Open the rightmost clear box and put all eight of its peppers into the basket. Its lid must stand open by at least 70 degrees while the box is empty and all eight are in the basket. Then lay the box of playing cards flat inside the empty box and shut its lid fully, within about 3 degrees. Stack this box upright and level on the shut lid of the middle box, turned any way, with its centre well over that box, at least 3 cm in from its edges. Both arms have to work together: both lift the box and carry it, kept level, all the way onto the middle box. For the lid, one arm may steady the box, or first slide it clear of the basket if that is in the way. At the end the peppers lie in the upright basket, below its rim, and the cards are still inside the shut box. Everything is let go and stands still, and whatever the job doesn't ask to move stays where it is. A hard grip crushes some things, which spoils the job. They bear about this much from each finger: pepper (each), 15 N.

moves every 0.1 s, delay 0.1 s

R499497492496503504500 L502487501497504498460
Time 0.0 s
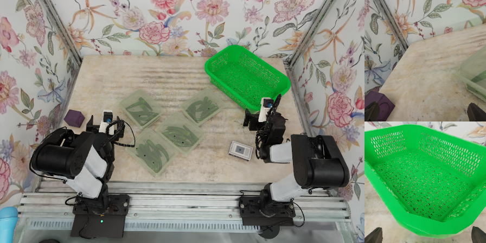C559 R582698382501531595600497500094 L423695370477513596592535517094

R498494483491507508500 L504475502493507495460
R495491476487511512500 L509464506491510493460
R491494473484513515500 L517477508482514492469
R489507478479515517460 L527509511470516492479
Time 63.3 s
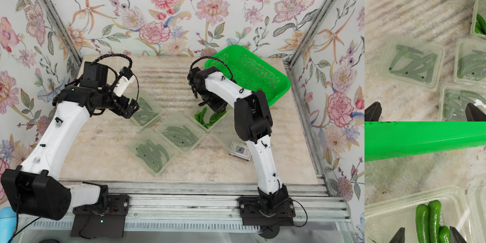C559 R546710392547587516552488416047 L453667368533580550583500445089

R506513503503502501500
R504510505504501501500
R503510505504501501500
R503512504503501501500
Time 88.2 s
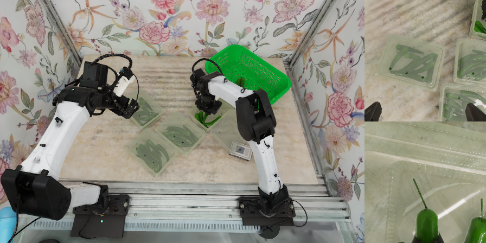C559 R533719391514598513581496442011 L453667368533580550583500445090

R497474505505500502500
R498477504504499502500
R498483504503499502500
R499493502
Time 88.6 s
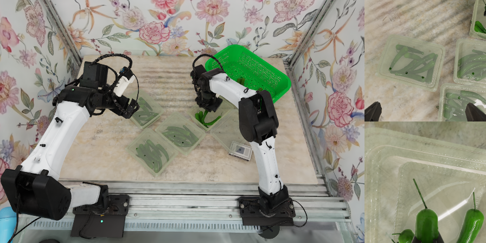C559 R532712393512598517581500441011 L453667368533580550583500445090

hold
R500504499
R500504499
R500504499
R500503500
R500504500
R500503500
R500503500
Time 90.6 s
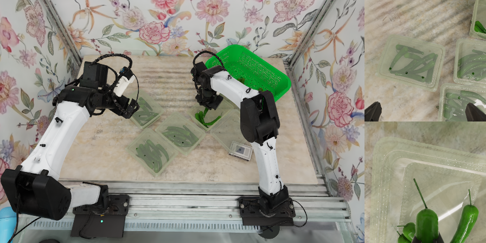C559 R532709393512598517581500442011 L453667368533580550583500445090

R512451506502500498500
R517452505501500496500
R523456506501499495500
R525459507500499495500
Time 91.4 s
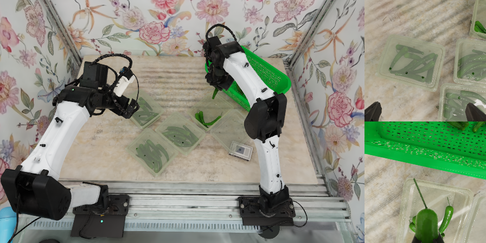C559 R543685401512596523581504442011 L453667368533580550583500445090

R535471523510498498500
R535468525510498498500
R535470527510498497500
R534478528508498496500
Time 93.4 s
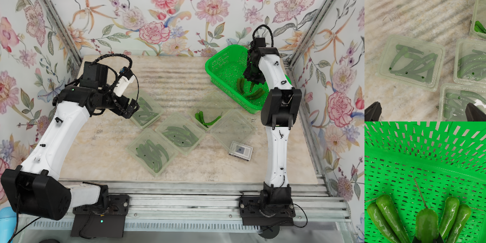C559 R589707428522593529583498444011 L453667368533580550583500445090

R501510513504499500500
R500513510503499500500
R500515507
R500516505
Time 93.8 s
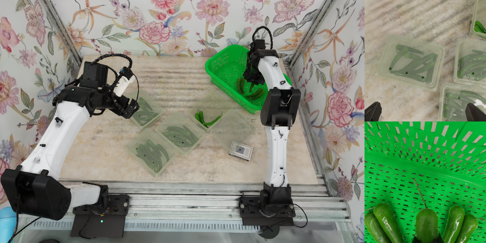C559 R590710430522593531583499445011 L453667368533580550583500445090

R500514506
R500513506
R500513506503500500500
R500513506
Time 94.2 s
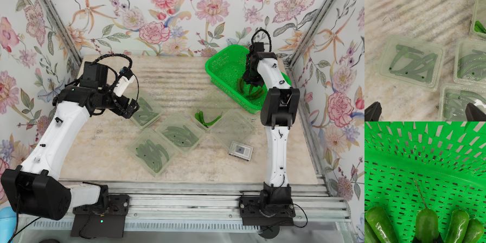C559 R590714430522593530583498445011 L453667368533580550583500445090

R500511506
R500501509504500500500
R500498509504500500500
R500498507503500500500
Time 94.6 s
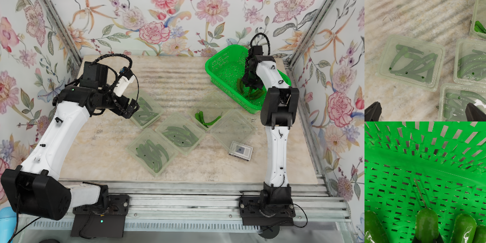C559 R590717429522593530583498445011 L453667368533580550583500445090

R500498506503500500500
R500498506503500500500
R500498506
R500499505
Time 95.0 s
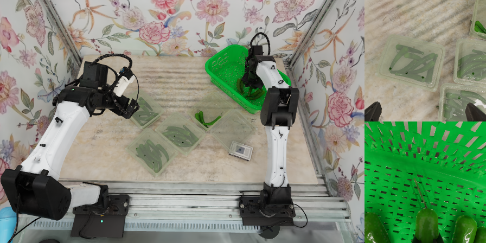C559 R590717430522592531583499445011 L453667368533580550583500445090

R500499503
hold
hold
hold
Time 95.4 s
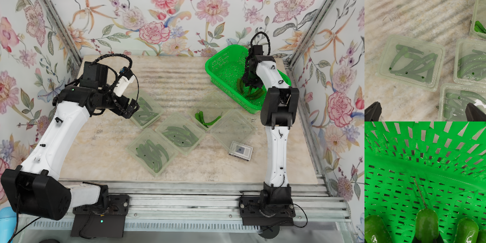C559 R590717431522592533583500445011 L453667368533580550583500445090

hold
R500500500500500500517
R500500500500500500517
R500500500500500500510
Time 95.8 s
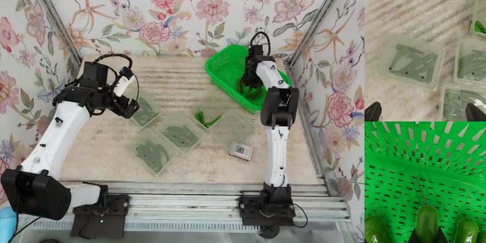C559 R590717431522592533583500445023 L453667368533580550583500445090

hold
hold
hold
R500493501501500500500
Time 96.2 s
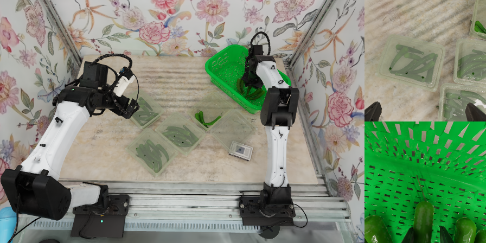C559 R590717431522592533583500445027 L453667368533580550583500445090

R500487502503500500500
R500474504505500500500
R500462505508500500500
R494453499507501500500
R488444492506503501500
R480441484504504501500
R476444477502506501500
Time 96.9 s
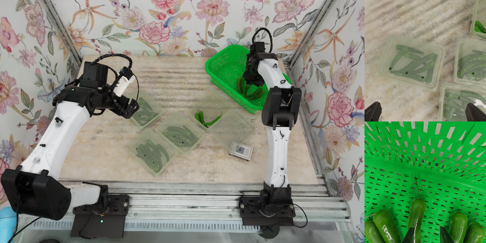C559 R589710431522591535583502444027 L453667368533580550583500445090

R470450472500506501500
R469454468499507501500
R471459465498508501506
R472461463498509501506
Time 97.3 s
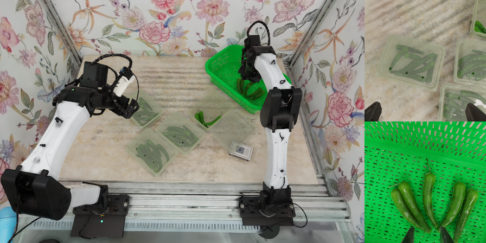C559 R580698425522591535581503442029 L453667368533580550583500445090

R472466461498509500500
R471469460498509500500
R471473459498509500500
R471475459499510500500
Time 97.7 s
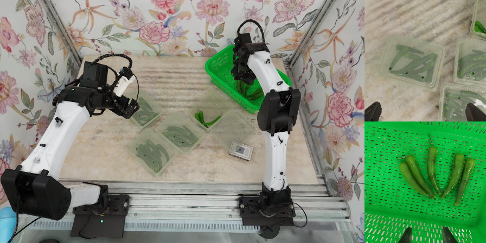C559 R570692416522592531578502437033 L453667368533580550583500445090

R472480458499510500500
R472482458499510500500
R472486459499510500500
R472489460500510500500
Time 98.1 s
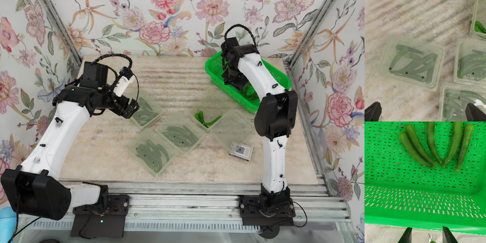C559 R558690405523594526574501432033 L453667368533580550583500445090

R473493460500510500500
R474496461500510500500
R474498463500510501500
R475501464500510500500
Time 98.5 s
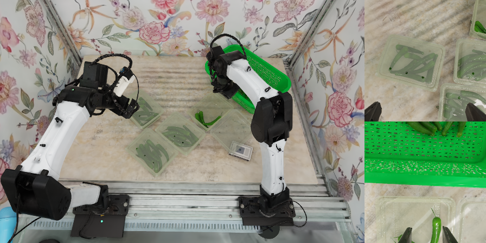C559 R548692396523594523570500429033 L453667368533580550583500445090

R477503466501510500500
R480503469501510501500
R485499476502509501500
R488496482503508501500
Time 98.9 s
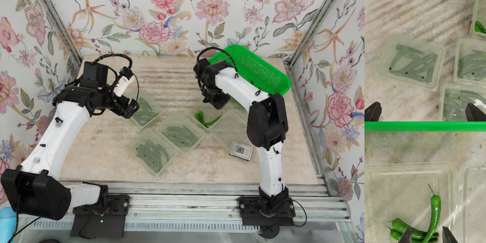C559 R540698386525595518566497425033 L453667368533580550583500445090

R490495485503506501500
R491496485503505501500
R494494487502504501500
R495492489502504501500
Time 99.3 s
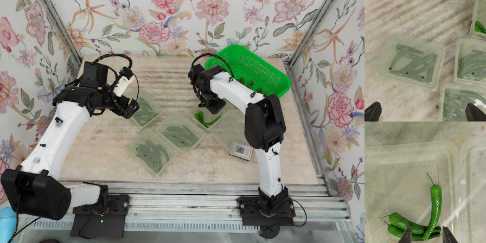C559 R536702383526595517562497422033 L453667368533580550583500445090

R495491490502503501500
R495492488502503501500
R494494487
R494494487501503501500
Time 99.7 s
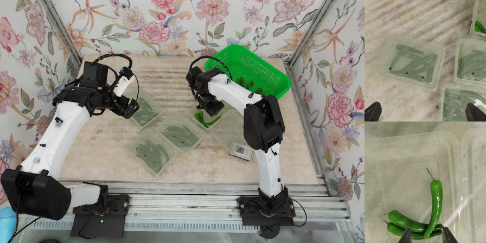C559 R535703382526595517561498421033 L453667368533580550583500445090

R494492489501503501500
R497491490
R498490491
R500490492
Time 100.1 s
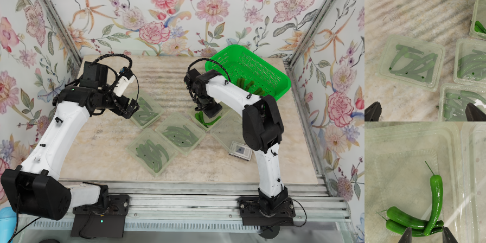C559 R533704380525595517560499420033 L453667368533580550583500445090

R500490492
R500490492
R500490492
R500491492
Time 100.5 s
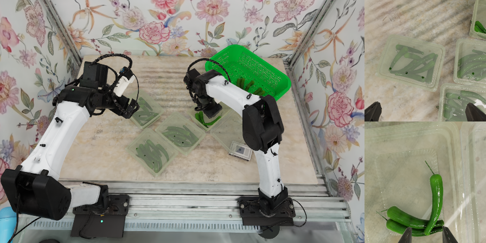C559 R533703380525595517559499419033 L453667368533580550583500445090

R501492493
R502496495
R502500497
R502502498
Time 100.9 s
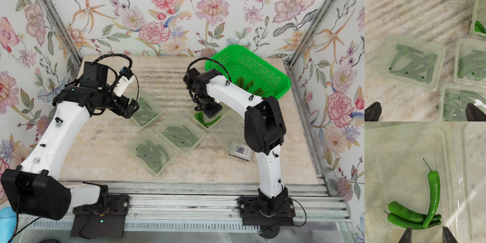C559 R533701379525595518559500419033 L453667368533580550583500445090

R501502499
hold
hold
hold
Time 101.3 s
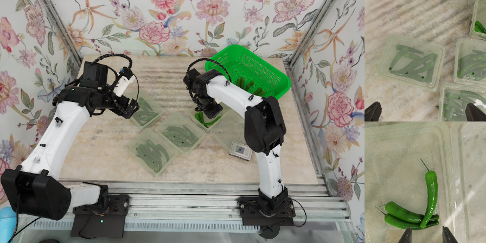C559 R533701378525595517559499419033 L453667368533580550583500445090

R505505505498498498490
R510510509495497496490
R514514513492496493494
R517519516489495491500
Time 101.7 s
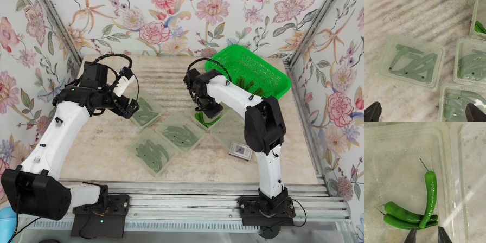C559 R534701379526595516559498420024 L453667368533580550583500445090

R518525511490496492500
R518526505491496492500
R515524500494496494500
R513526498496497495500
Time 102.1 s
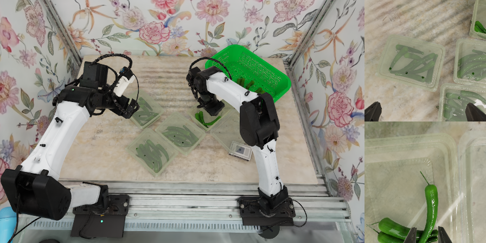C559 R538706382530595510561489422024 L453667368533580550583500445090

R512529497497498496500
R509527501499498497500
R506523506
R505520508
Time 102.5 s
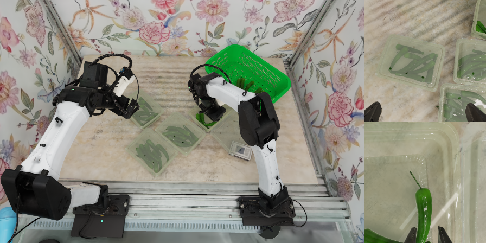C559 R540712379532595506562484423024 L453667368533580550583500445090

R504516508
R505516507
R505517507
R505518506
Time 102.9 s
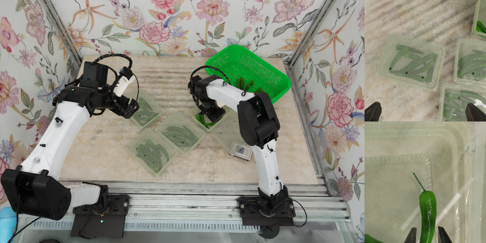C559 R540714379531595507562485423024 L453667368533580550583500445090

R505519506
R506521505
R506523504499499497500
R506520504499499497500
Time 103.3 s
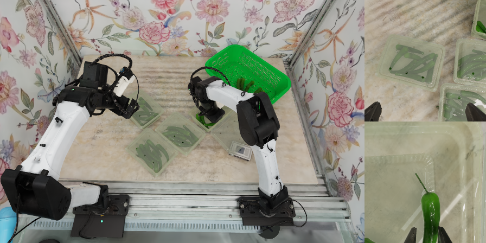C559 R540717379531595508562486423024 L453667368533580550583500445090

R506517505
R506513505
R506513504
R506513504499499497500
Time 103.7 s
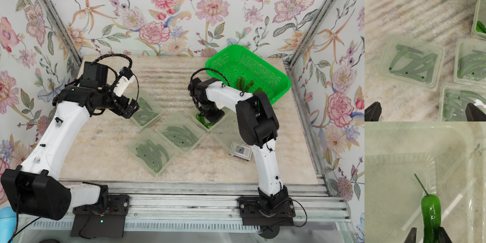C559 R539718380531595508562487423024 L453667368533580550583500445090

R507513504499499497500
R506511503
R504507502
R503505502
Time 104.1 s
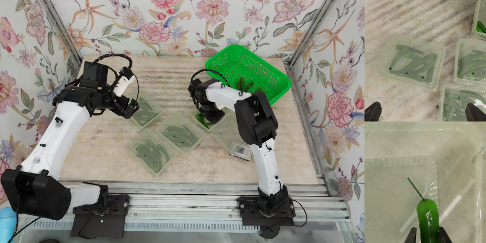C559 R540720380532594508563485423024 L453667368533580550583500445090

R502505501
R502505500
R501504500
R500505502503501503500
R498505503506501505500
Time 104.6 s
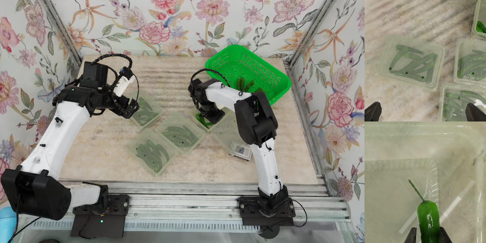C559 R541720381533594509563485424024 L453667368533580550583500445090

R497504505509501508500
R495504507511501510500
R496504505507501508495
R496504503504501506495
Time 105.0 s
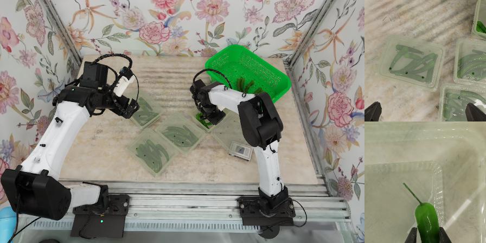C559 R540720382527594519563497423021 L453667368533580550583500445090

R497503501501500504495
R498503499500500503500
R498502498499500503500
R499502498499501503500
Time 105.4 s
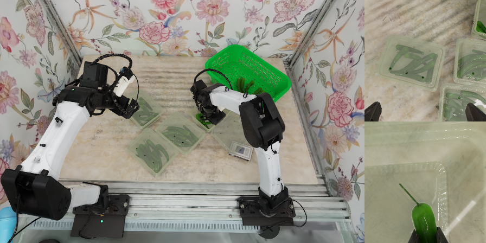C559 R540720383526594520563498423017 L453667368533580550583500445090

R499502497499501503500
R499502497499501503500
R499503497499501503500
R499502497499501503500
R499502497499501503495
R499502497498501503495
R499502497498501503495
R499502497498501503508
